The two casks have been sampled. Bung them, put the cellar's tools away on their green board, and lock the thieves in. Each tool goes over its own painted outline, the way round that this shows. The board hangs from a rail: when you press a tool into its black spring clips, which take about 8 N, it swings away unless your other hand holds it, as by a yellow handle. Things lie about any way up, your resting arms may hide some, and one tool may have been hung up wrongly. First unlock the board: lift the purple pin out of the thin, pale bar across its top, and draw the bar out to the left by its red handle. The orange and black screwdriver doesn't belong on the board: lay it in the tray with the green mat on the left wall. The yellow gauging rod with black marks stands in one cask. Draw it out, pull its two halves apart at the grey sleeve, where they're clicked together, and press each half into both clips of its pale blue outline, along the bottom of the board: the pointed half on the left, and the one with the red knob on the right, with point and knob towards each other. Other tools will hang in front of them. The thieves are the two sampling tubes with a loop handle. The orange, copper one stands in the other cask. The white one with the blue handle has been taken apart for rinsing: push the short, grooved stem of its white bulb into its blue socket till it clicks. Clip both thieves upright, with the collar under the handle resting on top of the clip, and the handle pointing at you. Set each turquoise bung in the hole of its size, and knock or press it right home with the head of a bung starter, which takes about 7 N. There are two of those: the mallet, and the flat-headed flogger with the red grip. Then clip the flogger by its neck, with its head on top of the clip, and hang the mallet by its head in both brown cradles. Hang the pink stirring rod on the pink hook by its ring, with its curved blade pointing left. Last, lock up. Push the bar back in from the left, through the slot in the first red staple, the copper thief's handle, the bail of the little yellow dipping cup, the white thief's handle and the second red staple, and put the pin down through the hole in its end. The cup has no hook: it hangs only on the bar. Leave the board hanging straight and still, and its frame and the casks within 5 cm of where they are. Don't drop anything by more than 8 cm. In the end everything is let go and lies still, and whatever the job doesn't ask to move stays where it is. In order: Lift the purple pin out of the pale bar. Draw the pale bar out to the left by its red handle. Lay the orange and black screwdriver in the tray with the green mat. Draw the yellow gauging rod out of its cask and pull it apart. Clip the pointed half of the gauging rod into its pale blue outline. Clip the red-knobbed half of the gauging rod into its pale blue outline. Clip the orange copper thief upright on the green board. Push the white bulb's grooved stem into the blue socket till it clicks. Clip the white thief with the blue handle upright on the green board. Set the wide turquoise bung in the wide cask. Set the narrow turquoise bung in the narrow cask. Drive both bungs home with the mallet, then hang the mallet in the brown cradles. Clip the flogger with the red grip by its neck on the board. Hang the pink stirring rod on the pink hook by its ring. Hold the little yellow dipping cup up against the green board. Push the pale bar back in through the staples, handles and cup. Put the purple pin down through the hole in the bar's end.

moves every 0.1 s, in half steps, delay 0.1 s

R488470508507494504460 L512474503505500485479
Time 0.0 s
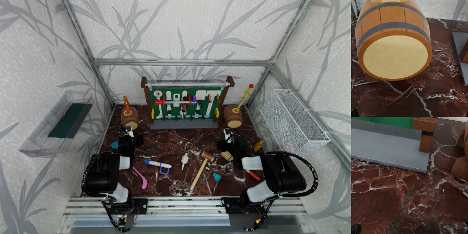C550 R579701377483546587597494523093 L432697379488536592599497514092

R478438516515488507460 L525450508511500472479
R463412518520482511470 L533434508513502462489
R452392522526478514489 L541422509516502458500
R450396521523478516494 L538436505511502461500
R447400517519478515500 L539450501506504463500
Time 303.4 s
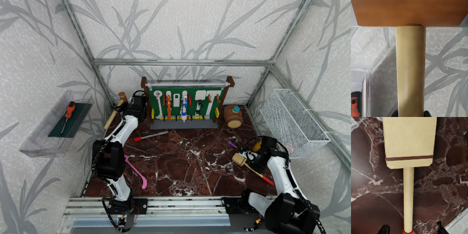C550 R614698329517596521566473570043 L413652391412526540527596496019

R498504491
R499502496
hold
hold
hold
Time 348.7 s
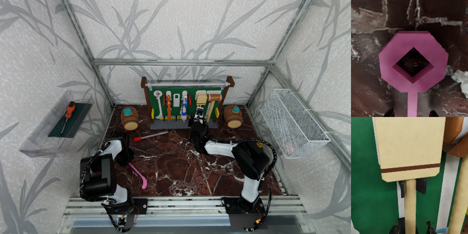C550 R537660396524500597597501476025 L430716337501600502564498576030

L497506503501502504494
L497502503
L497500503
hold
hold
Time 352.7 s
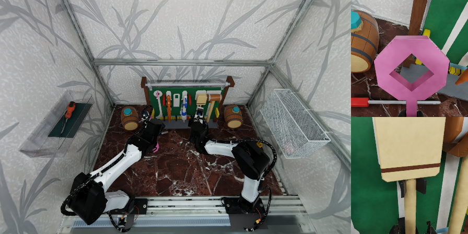C550 R537660396524500597597501476025 L467661376485543589597487522007

L547410566560518516493
L543414563560518516493
L537408562561520512493
L530404556560520507493
L525410545555518502493
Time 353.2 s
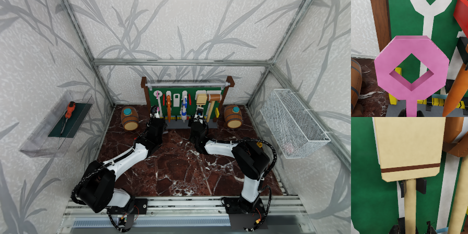C550 R537660396524500597597501476025 L474656387491519598600498509007

L514420536544514498493
L511428531534512493493
L508436527528510492493
L508440527525508491493
L510440527525508491493
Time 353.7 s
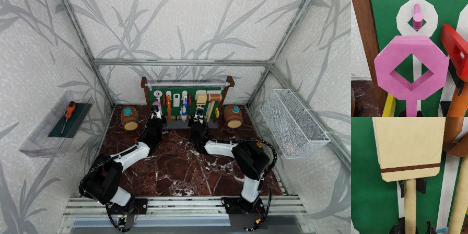C550 R537660396524500597597501476025 L474654392494510599600500506007

L510438527525508491493
L509432525525508489493
L508430518523506489493
L509428514523506489493
L509430512523506489493
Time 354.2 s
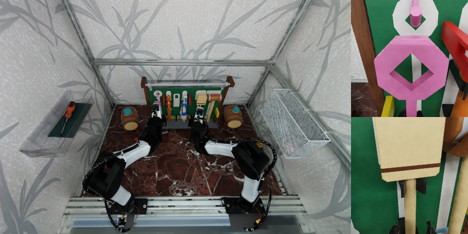C550 R537660396524500597597501476025 L474655394495509599600501505007

L508434510523506489493
L508436510521506490493
L506442508519504490493
L505458505516504493493
L502476502509502496493
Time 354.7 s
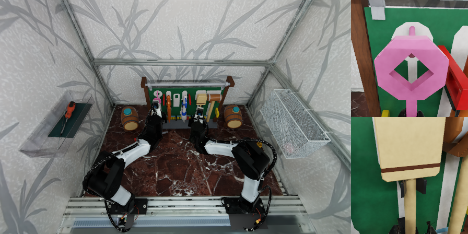C550 R537660396524500597597501476025 L475648396497501600600497503007

L500492500
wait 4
L502506500
L502508502
L502508502
L502508502
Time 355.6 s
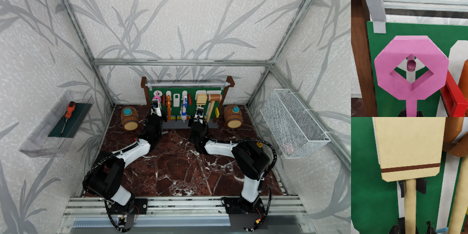C550 R537660396524500597597501476025 L476646396497499600600496503007

L502506500
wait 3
L500504500
hold
hold
L500504508
L500504516
L499506524
L496500528
L496496520
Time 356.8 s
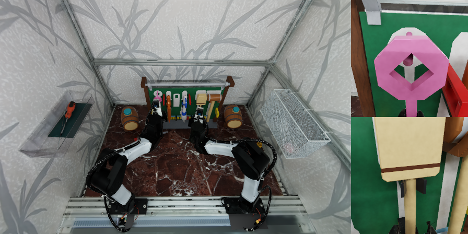C550 R537660396524500597597501476025 L476649399497500600600497503007

L498500516
L501500515
L500504516
L501508515
L500510510
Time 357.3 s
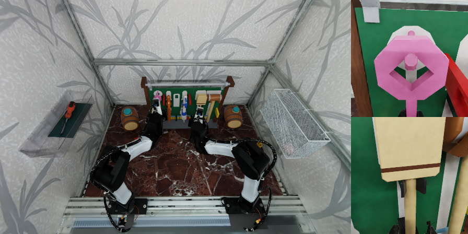C550 R537660396524500597597501476025 L475650402496500600600497504007

L501510506
L501508504
L499506504
L500506502
L500506502
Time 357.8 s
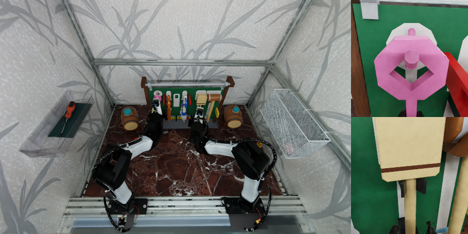C550 R537660396524500597597501476025 L475651402496499600600496503007

L500506502
L500506502
L500506500
L500504500
L500504500
L500504500
L500504500
L500504500
L500504500
L500504500
hold
L500504500
L500504500
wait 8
R519510490498508502535 L500504500500498500514
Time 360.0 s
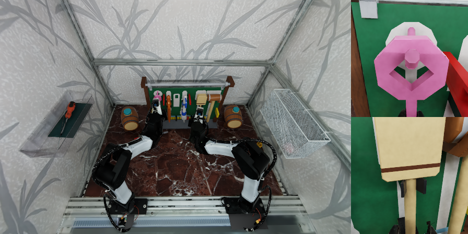C550 R537660396524500597597501476025 L475651402497499600600496503007

R537520482495514503535 L500504500500498500514
R560530469493520505518 L499500487500498500512
R576526462494526507500 L498490473
R583512459497528512500 L498482465
R585502460501528515500 L498470456507498497500
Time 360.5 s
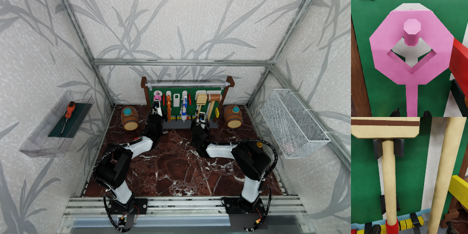C550 R543669392530506595595496470059 L475655402497502600600498503020

R591504459503528513500 L501460451509500496500
R598512459501528513500 L500460447509498496500
R598518457502528511500 L498466452509498496500
R594516458502528511500 L500468457507496495500
R592514457502528511500 L499472459507496495500
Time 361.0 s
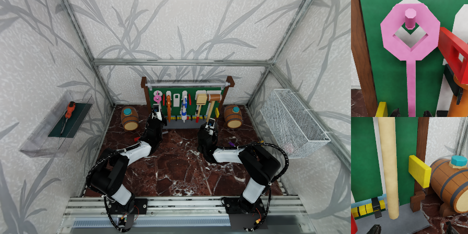C550 R560676383543511590590498457059 L476655394498503600600498502020

R590516457502526511500 L497470469507496495500
R591518453502526509500 L495470476507498495500
R591520453502526509500 L495468487507496495500
R589522452502526509500 L495470487507498495500
R589520452502526509500 L495470487507498495500
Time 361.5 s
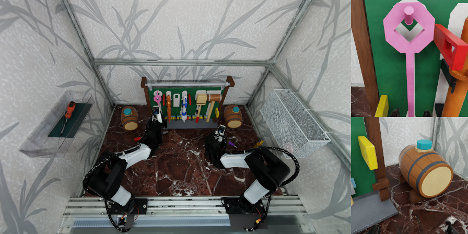C550 R573682375551515584585499448059 L476655392498503600600498502020

R589520451503526507500 L497470487507498495500
R587522450503526507500 L496472489507498497500
R587524450503526507500 L499484494
R585524450503526505500 L500494498
R585522452503526505500
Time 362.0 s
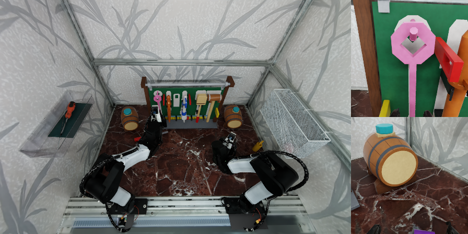C550 R590691365562519576578498437059 L475652390497500600600496503020

R582522453503526505500
R582518455505526507500
R556506470506518508500
R555508474506518508500
R559514476506518508500
